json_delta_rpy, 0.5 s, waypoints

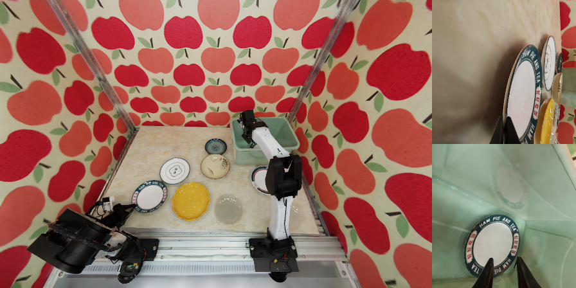R 531 -280 159, 56 -35 -75, 35 -72 60, 27. L 171 359 28, 72 -38 -58, 40 -46 79, 5. Camera -53 -54 793, 63 0 -77, 0 -100 0

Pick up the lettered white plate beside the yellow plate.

{"right": {"position": {"x": -0.2, "y": 0.0, "z": -0.1}, "rotation": {"roll": 0.0, "pitch": 0.1, "yaw": 0.0}, "grip": 0.28}, "left": {"position": {"x": -8.4, "y": 5.1, "z": 36.7}, "rotation": {"roll": 0.4, "pitch": 2.1, "yaw": -0.6}, "grip": 0.00}}
